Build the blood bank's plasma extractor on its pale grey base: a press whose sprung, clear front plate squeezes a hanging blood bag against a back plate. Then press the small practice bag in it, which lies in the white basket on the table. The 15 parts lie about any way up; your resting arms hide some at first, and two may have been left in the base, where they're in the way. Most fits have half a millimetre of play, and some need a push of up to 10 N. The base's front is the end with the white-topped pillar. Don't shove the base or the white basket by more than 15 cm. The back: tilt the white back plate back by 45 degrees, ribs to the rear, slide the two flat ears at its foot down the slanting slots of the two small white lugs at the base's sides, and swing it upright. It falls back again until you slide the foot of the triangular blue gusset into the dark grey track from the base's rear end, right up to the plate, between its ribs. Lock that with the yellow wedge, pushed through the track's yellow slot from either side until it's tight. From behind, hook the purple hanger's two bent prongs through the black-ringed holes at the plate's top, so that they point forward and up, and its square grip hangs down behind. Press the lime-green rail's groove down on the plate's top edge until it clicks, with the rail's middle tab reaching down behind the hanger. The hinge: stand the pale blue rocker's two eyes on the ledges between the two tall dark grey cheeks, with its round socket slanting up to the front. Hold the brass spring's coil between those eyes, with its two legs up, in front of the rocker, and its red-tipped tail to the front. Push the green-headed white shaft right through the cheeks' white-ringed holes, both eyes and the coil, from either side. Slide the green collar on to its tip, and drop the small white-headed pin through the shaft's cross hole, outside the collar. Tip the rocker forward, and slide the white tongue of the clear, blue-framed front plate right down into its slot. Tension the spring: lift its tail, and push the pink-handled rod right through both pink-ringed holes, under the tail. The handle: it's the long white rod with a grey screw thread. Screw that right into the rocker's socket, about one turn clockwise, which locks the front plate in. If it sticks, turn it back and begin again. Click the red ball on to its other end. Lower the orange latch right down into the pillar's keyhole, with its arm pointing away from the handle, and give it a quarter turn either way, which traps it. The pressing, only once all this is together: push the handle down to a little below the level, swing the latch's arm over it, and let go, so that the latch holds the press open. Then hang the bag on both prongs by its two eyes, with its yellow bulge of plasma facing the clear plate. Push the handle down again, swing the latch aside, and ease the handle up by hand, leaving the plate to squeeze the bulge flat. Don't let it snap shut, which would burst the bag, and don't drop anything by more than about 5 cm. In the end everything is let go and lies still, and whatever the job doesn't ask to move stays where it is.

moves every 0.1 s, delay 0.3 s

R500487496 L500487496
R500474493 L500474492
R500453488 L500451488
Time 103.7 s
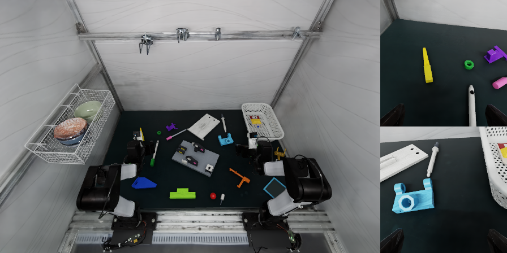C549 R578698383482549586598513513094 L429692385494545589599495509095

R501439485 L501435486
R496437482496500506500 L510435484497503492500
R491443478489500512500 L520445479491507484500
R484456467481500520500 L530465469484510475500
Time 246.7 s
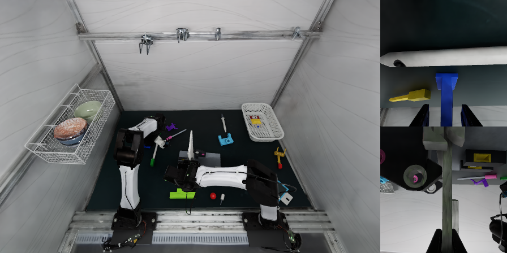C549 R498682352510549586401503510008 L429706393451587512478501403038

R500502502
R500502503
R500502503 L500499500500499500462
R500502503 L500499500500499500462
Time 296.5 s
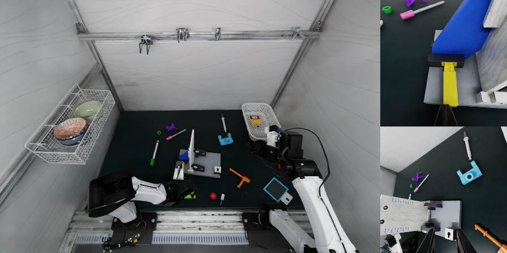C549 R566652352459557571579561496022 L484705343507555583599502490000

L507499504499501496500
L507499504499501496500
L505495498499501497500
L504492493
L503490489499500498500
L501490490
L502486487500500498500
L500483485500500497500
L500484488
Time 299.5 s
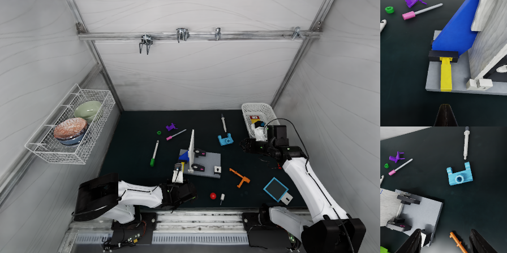C549 R566664362465570562593532517053 L484700337509555583599499489000

R495523532510474467500
R494524532509473467500
R494528532508473468500
R493530532508473469500
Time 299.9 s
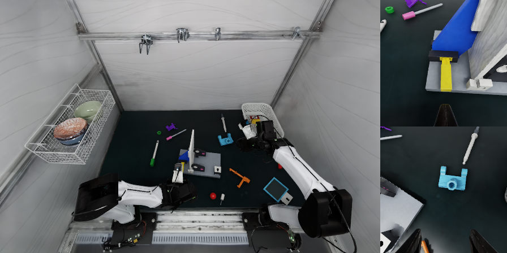C549 R565673371472577557591501542053 L484700337509555583599499489000

R493530529507476474500
R493528528506479477500
R494521524506485484500
R494515522505490489500
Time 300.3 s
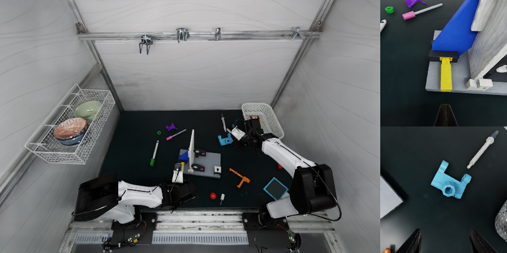C549 R563685379481583553572475565053 L484700337509555583599499489000

R496506515505495494500
R496500510504497497500
R497497506503498498500
R497498504
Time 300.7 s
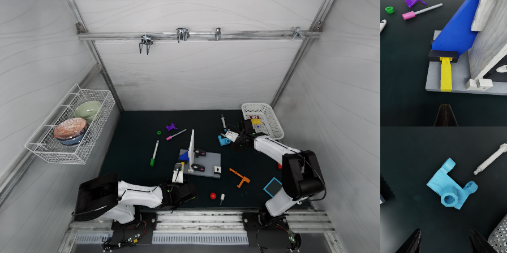C549 R562693384485584552557465574053 L484700337509555583599499489000

R497499502
R497499502
R497499502
R498500501
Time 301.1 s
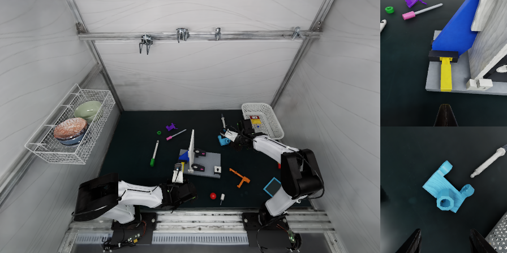C549 R561694386486583554554461574053 L484700337509555583599499489000

hold
R500502499
R501502499
hold
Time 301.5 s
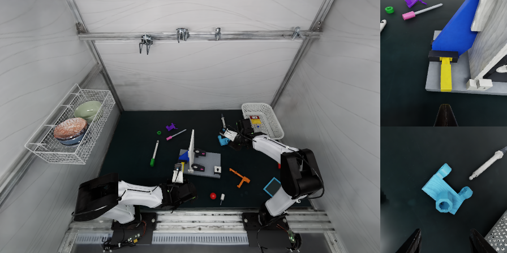C549 R561693387486583554553460574053 L484700337509555583599499489000

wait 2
R498513507500501501500
R496522513
R495527516
R495522515
R495512515503501502500
R495507515504501502500
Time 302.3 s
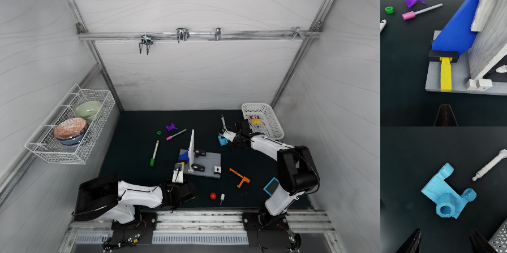C549 R560698389487584553553461575053 L484700337509555583599499489000

R495504513504501502500
R496503511503501502500
R496502510502501501500
R496503510
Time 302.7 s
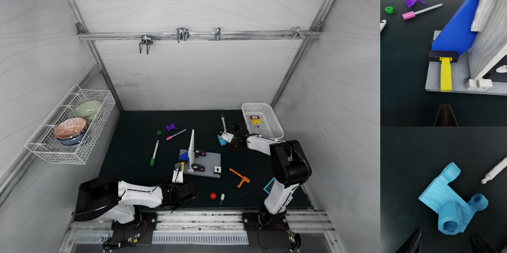C549 R560705392487584553553461575053 L484700337509555583599499489000

R496504509
R497505507
R498503506
R498501505
